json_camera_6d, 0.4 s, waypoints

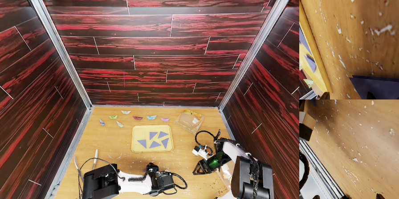R 263 402 730, -68 65 34, 65 31 69, 57. L 6 410 799, -8 -6 100, -11 99 5, 35. Camera 888, -1 -70 -71
{"right": {"position": [0.263, 0.402, 0.730], "rotation": [-0.346, -0.692, 0.634, 0.649, 0.312, 0.694], "gripper": 0.057}, "left": {"position": [0.006, 0.410, 0.799], "rotation": [0.991, 0.109, 0.083, -0.114, 0.992, 0.053], "gripper": 0.035}}

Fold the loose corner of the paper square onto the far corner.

{"right": {"position": [0.263, 0.402, 0.730], "rotation": [-0.346, -0.694, 0.632, 0.650, 0.309, 0.695], "gripper": 0.056}, "left": {"position": [0.011, 0.388, 0.777], "rotation": [0.996, 0.093, -0.002, -0.093, 0.994, -0.054], "gripper": 0.036}}
